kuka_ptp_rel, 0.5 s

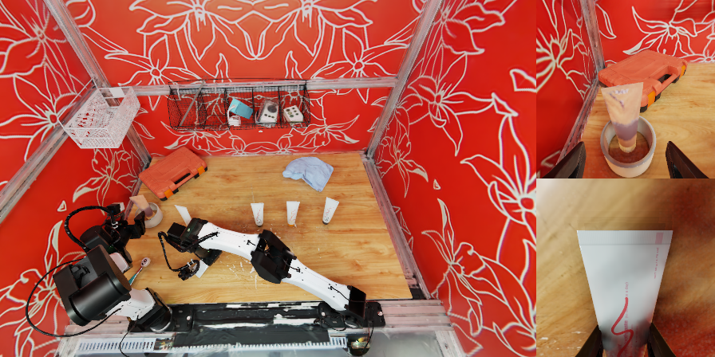R joints 70 153 143 -76 7 -73, 207 176 17, 14 2 -99, 62 78 10, 38. L joints 43 80 19 43 37 15, 322 457 136, 96 6 -26, 5 -100 -5, 70. Camera -146 -60 888, 64 1 -77, -2 -100 -3

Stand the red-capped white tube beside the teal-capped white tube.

R: PTP_REL {A1 -1.43, A2 -18.88, A3 -29.72, A4 23.49, A5 -1.74, A6 4.90}
R: GRIP(0.0)
